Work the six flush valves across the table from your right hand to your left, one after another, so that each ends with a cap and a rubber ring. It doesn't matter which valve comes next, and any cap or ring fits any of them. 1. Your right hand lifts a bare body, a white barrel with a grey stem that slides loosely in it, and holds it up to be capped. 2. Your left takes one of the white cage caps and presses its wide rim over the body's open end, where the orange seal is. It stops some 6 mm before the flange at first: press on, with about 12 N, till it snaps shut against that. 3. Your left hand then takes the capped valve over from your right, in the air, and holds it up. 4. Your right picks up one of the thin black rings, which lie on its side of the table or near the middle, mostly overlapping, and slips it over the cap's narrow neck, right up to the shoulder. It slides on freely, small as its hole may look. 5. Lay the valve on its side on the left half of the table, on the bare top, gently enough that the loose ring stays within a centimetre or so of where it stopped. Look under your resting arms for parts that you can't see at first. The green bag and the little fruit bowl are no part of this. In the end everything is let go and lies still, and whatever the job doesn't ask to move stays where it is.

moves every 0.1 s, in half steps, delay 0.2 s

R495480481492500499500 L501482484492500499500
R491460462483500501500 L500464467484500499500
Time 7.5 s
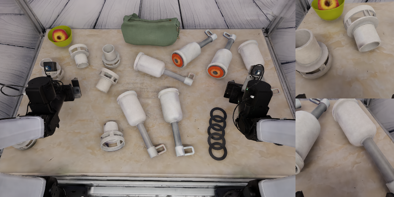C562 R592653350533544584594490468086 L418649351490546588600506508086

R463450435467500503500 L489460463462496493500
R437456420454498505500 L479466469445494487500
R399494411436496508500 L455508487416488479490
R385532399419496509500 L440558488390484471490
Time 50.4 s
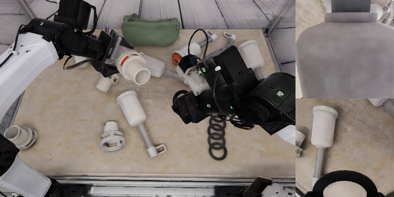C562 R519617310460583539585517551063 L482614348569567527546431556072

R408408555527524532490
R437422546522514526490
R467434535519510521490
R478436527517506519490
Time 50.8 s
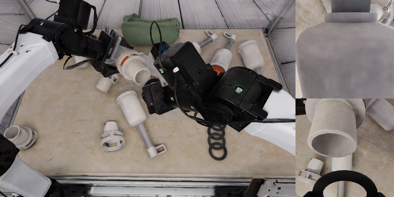C562 R501610315458576549588520544063 L482614348569567527546431556072

R483438523517506519490
R483440521517506519490
R483442521516506518490
R485442519516506518490
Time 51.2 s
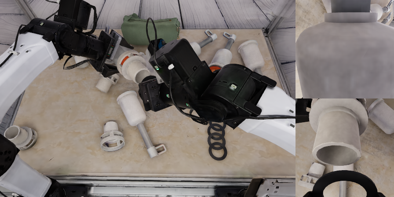C562 R500609317458575550588520543063 L482614348569567527546431556072

R486448518515506516490
R491462512510504513490
R495478504506502508490
R499486498
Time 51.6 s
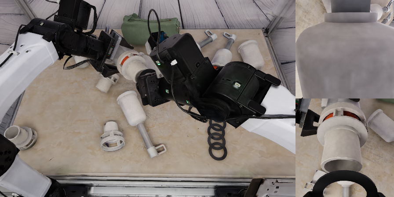C562 R498604319455570555588523542063 L482614348569567527546431556072

R500490497
R502494496
R502496496
R502498496
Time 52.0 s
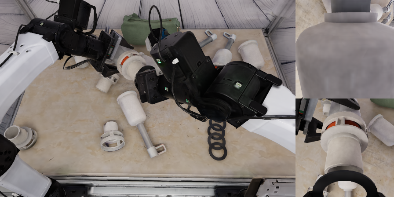C562 R498602320454568557588524542063 L482614348569567527546431556072

hold
hold
R500504500
R500504500
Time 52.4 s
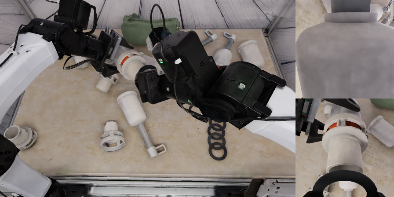C562 R498601320453567557587525542063 L482614348569567526546431556072

R500504500
R500504500
R500504500
R500504500
hold
R491508512501500502490
R484514525505500504490
R477520535
R472530542
R475540537
R479538529
R485534514
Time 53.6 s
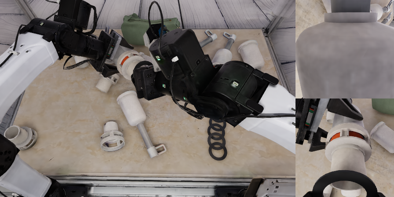C562 R495601323452565559587526542063 L482614348569567526546431556072

R489536506
R491546502
R493548498
R493536500511500504490
